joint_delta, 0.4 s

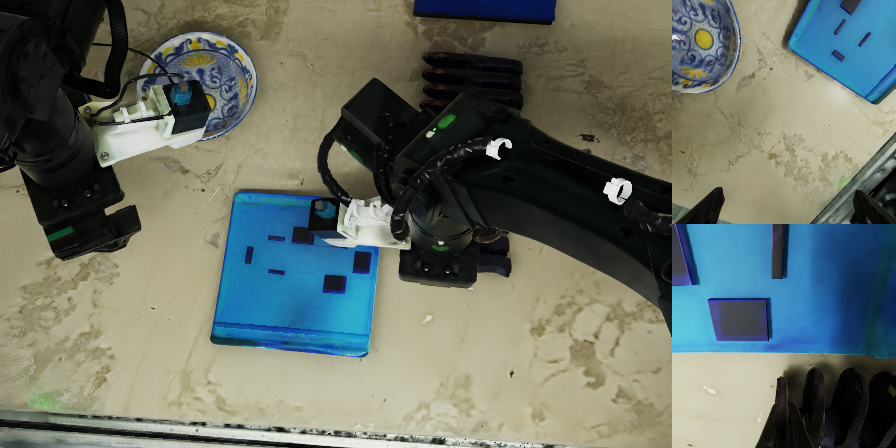R joints 47 111 75 -55 1 -37, 242 -58 28, 0 -2 -100, 99 -12 0, 7. L joints -14 88 76 -77 0 51, 262 239 148, 0 0 -100, -91 -42 0, 91. Camera 3 2 860, 31 4 -95, 1 -100 -4

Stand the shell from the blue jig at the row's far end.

R500506492513501498493 L500500500500500500501
